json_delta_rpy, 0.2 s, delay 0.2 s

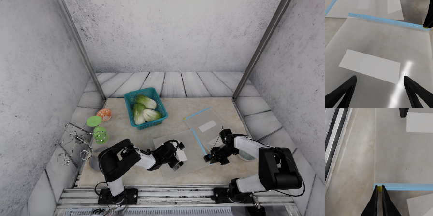R 176 -228 28, -11 41 -91, 95 31 3, 11. L 217 -26 18, 38 -62 -69, -85 -53 0, 96. Camera -134 73 878, 66 -1 -75, -1 -100 0

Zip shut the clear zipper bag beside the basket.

{"right": {"rotation": {"roll": -0.1, "pitch": 0.1, "yaw": -0.2}, "grip": 0.04}}
